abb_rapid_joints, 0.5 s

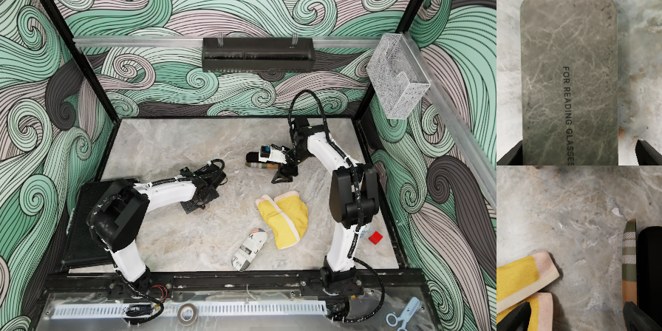R joints 12 110 87 -60 -33 -74, 363 -136 119, 1 55 -83, 100 -4 -1, 79. L joints -38 102 59 -37 -22 -69, 301 145 30, 36 20 -91, 53 -85 3, 85. Camera -162 -30 933, 56 -1 -83, -2 -100 1
T_ROB_R: MoveAbsJ [11.8,110.2,87.5,-59.6,-32.5,-73.9], vmax, fine, tool0;
T_ROB_R: g_MoveTo 78.5;
T_ROB_L: MoveAbsJ [-37.5,102.3,58.9,-36.9,-22.4,-69.2], vmax, fine, tool0;
T_ROB_L: g_MoveTo 85.5;

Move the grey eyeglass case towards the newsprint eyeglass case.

T_ROB_R: MoveAbsJ [11.8,110.0,87.5,-59.6,-32.4,-73.9], vmax, fine, tool0;
T_ROB_R: g_MoveTo 79.9;
T_ROB_L: MoveAbsJ [-36.8,103.5,57.5,-35.8,-22.3,-68.2], vmax, fine, tool0;
T_ROB_L: g_MoveTo 86.0;
